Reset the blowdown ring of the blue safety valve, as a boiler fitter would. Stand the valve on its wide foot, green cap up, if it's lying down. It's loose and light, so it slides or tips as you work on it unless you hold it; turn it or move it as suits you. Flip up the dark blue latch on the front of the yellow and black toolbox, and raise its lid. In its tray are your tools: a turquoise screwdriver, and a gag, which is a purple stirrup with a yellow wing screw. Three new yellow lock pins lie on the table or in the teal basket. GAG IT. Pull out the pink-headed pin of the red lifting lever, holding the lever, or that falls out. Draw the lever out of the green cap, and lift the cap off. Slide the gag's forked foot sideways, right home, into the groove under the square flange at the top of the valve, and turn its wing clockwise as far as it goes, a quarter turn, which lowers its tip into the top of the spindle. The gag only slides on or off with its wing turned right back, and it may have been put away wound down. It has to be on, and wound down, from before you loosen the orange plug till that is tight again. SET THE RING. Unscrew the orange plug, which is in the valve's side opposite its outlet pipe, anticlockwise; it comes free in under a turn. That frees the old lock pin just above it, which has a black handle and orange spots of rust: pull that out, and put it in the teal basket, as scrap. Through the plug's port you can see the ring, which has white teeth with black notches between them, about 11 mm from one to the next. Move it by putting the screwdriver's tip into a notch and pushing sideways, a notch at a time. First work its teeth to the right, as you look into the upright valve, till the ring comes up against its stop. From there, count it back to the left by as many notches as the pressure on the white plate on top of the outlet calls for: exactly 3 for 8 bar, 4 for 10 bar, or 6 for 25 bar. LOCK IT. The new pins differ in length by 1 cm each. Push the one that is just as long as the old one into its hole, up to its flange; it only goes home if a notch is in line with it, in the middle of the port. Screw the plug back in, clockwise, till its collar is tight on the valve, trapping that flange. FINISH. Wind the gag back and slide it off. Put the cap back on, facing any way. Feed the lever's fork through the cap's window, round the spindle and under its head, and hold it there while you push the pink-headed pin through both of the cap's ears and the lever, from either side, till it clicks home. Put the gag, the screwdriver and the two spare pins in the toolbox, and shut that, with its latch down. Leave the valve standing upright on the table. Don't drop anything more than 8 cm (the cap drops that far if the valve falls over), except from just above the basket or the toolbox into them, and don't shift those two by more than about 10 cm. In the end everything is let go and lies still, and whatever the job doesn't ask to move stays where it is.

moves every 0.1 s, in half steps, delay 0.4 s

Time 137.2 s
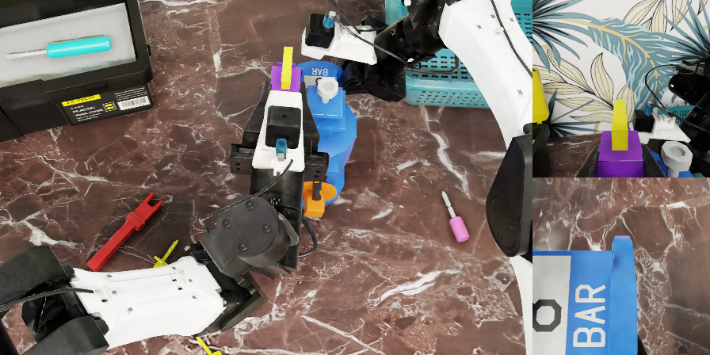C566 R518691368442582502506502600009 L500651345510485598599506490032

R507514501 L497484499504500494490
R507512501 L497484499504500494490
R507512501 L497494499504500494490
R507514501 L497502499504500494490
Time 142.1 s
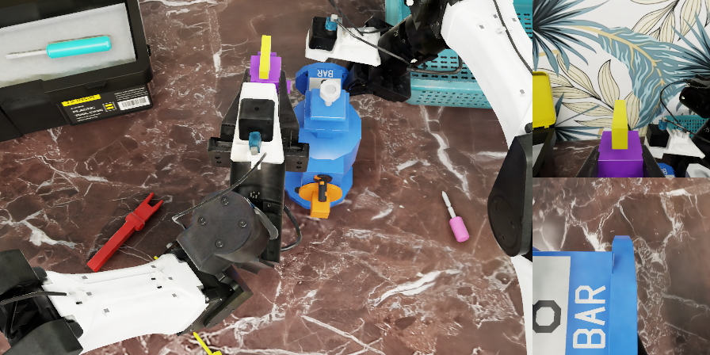C566 R521692368446584503507500600009 L495647346509482598600502492032

R490498498 L519500506
R490498498 L522506509
R489498496 L520518508495498504490
R489498496 L520530508495498507490
R490498498 L521538507494498510490
R490498498 L526542507494498510490
R490498498 L526542507494498510490
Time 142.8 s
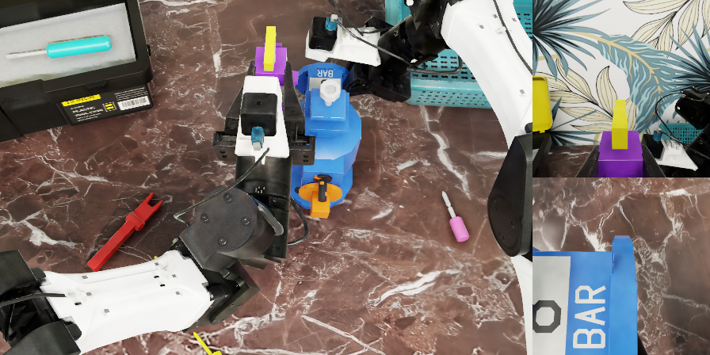C566 R521692368446584503507500600009 L496642346508479597600498491032

R490498498 L519538506495498509490
R490498498 L512534506495498509490
R490498498 L508532507495498509490
R489498496 L508530507495500509490
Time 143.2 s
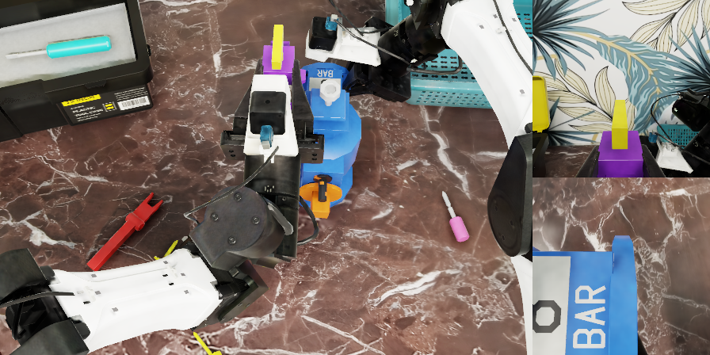C566 R521692368446584503507500600009 L499643346508479598600497492032

R490498498 L508530507496500511490
R490498498 L508530507496500511490
R489498496 L509528505495500509490
R489498496 L506520504496500506490
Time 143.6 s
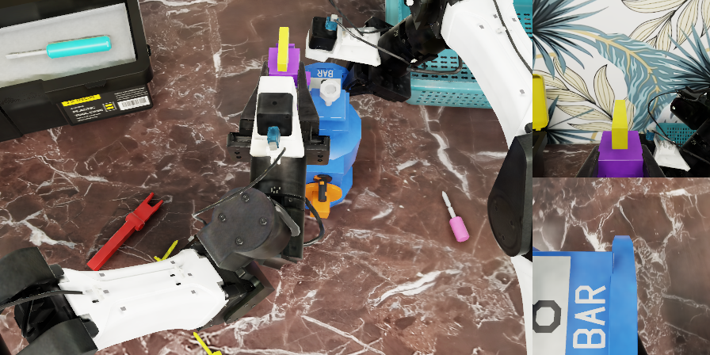C566 R521692368446584503507500600009 L500643346507480598600497492032

R490498498 L504508503
R489498496
R490498498
R490498498
R490498498
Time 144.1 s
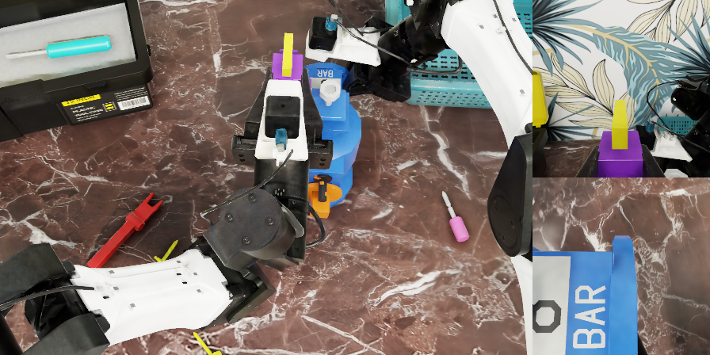C566 R521692368446584503507500600009 L501647347508482598600501492032

R489498496 L504502500
R490498498 L508502498
R490498498 L508502498
R489498496 L510502497
R489498496 L509506496
R489498496 L509508496
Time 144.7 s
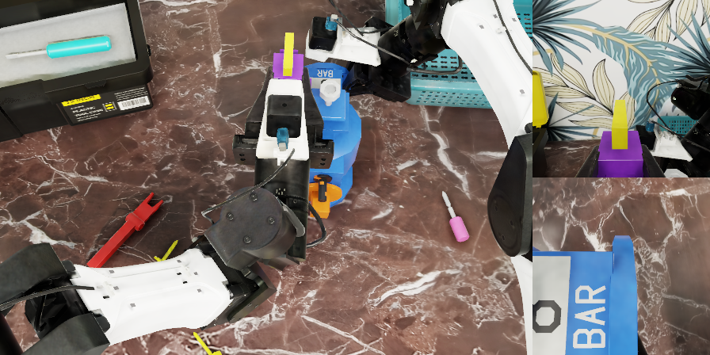C566 R521692368446584503507500600009 L501647347508482598600501493032

R489498496 L511512495
R489498496 L510514493
R489498496 L510512493
R490498498 L506508495503504496490
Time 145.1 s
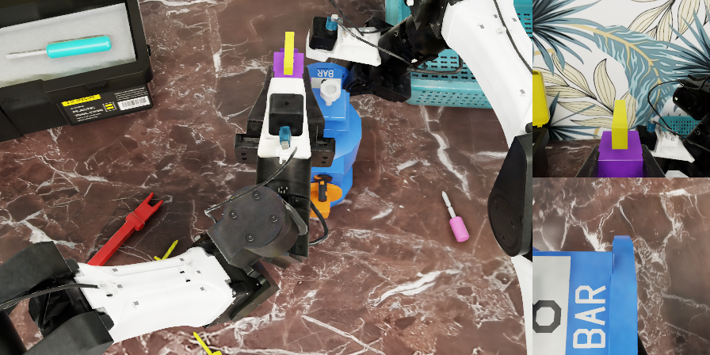C566 R521692368446584503507500600009 L501647347507482598600502494032

R490498498 L506506495
R489498496 L505506496
R489498496 L511506495
R489498496 L515506495
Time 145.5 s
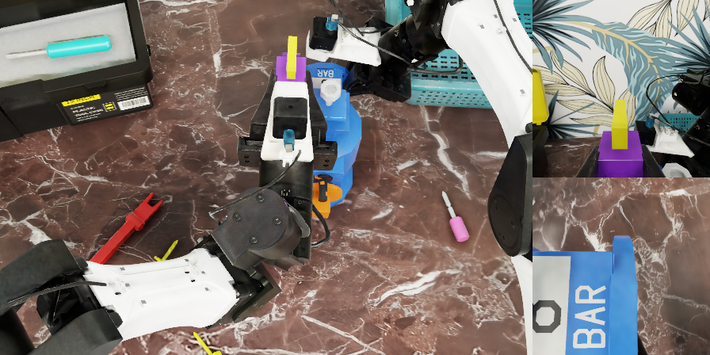C566 R521692368446584503507500600009 L502649347507483598600502494032

R489498496 L522504494
R490498498 L523504493
R490498498 L519504493
R489498496 L523504493
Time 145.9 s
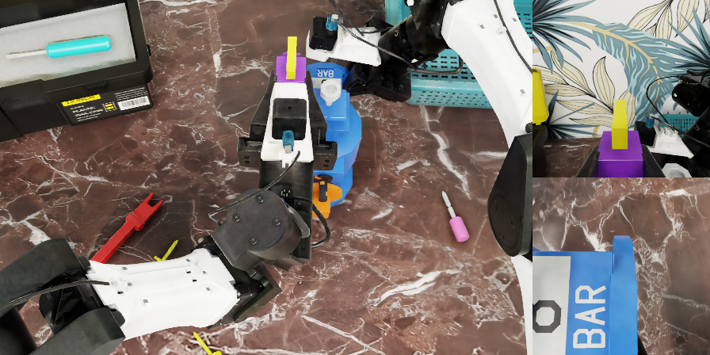C566 R521692368446584503507500600009 L502649347507482598600501494032

R489498496 L530504492
R488498497 L530504492502506499490
R488496497 L529504491502508499490
R488496497 L528504489502510499490
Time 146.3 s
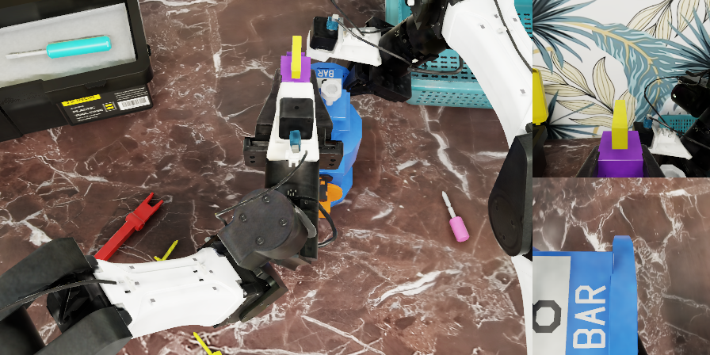C566 R521692368446584503507501600009 L503649347505482598600502495032

R488496497 L528504489502512499490
R488498497 L528504489501512497490
R488496497 L528504489501512497490
R488496497 L526504490501512497490
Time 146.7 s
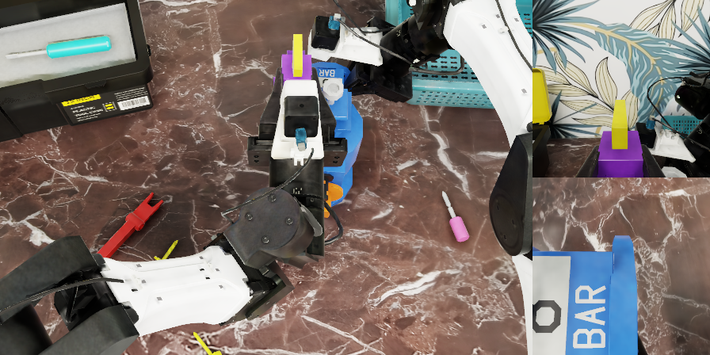C566 R521692368445583503507501600009 L503649348503482598600502498032

R488498497 L526504490501512497490
R488496497 L526504490501512497490
R488496497 L526504490501512497490
R488496497 L519504489502512499490
R488496497 L512504488502512499490
R488496497 L509504487500512500490
R488498497 L506504484500512500490
R488496497 L505504482500512500490
R488498497 L506506479500510500490
R488498497 L509504482498510501490
R488498497 L510504484499508503490
R488498497 L515504486497508504490
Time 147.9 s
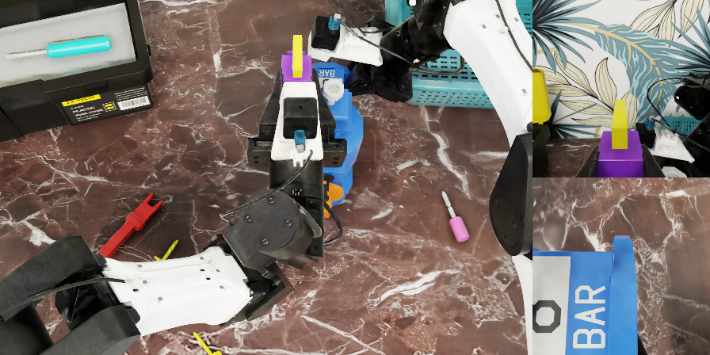C566 R521692368445583503507501600009 L503649348503481598600501497032

R488498497 L521504488497508504490
R488498497 L523504487497508504490
R488498497 L528504489497508504490
R488498497 L533504491497508504490
R488498497 L533504491499508503490
R488498497 L533504491499510503490
R488498497 L532502489501514502490
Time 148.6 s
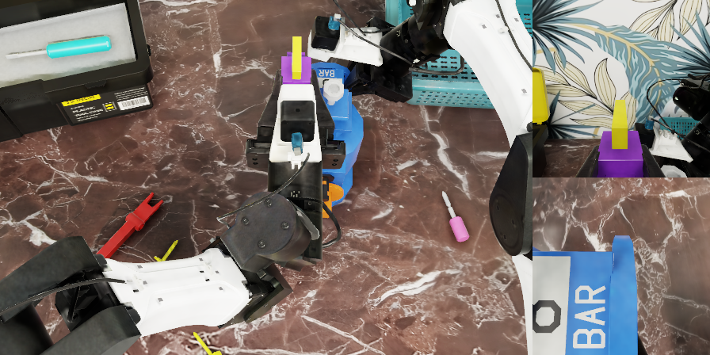C566 R521692368445583503507501600009 L503649347503481598600500497032

R488496497 L532504489501514502490
R488496497 L532504489501514502490
R488496497 L532504489501514502490
R488498497 L532504489501514502490
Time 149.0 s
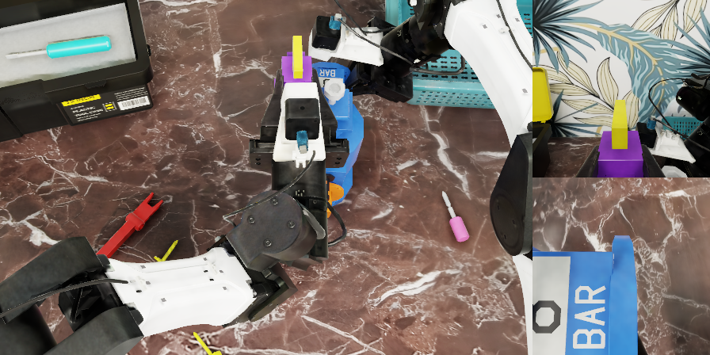C566 R521692368444583503507501600009 L503649347501482598600501499032

R488496497 L532504489501514502490
R488496497 L532504489501514502490
R488496497 L523502489500514500490
R488498497 L517502489500514500490
R488496497 L515502490500514500490
R488498497 L508502489500514500490
R488498497 L504500489500514500490
R488498497 L497500490501514502490
R488498497 L497500490499512503490
R488498497 L496500491499510503490
R488496497 L491500491499508503490
R488498497 L492500493499506503490
R488498497 L490500494
